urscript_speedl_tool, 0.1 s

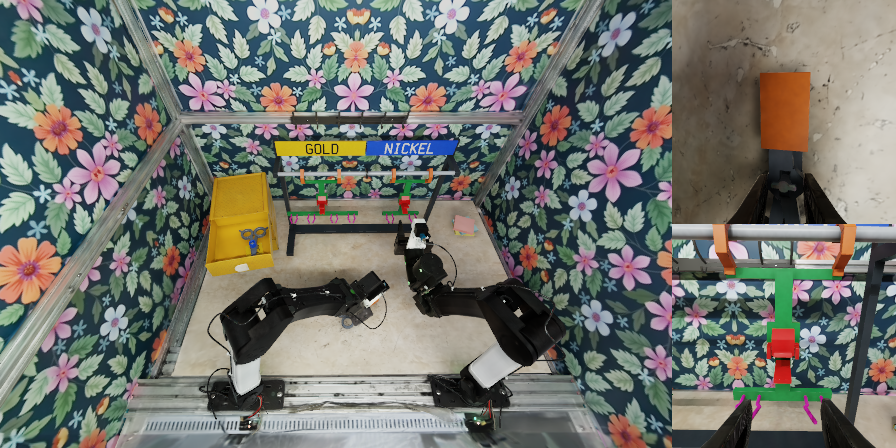R 226 648 531, -2 -16 99, 100 -1 1, 49. L 76 856 354, 20 93 30, 51 17 -84, 24. Camera 886, 0 77 63, 100 0 0

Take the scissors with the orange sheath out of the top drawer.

speedl(in_tool([0.000, 0.000, 0.000, 0.00, 0.00, 0.00]), a=5) # right
rq_move(110) # right
speedl(in_tool([-0.002, -0.001, 0.003, 0.00, 0.00, 0.00]), a=5) # left
rq_move(225) # left
